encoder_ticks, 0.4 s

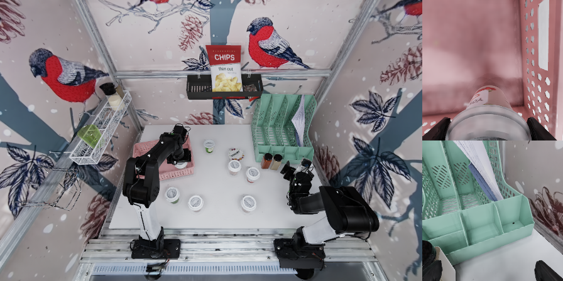R joints -1 88 11 65 23 9, 348 -372 118, 90 -38 -21, -41 -91 -9, 85. L joints -11 109 85 -54 -3 -16, 399 237 96, 20 3 -98, 9 -100 -2, 71. Camera -123 64 878, 65 1 -76, 0 -100 -1
2033,3054,2177,2788,2307,2152,85,1924,3292,3020,1432,2008,1871,71

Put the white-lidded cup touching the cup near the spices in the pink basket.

2033,3054,2177,2788,2307,2152,85,1922,3320,2963,1529,2009,1868,69
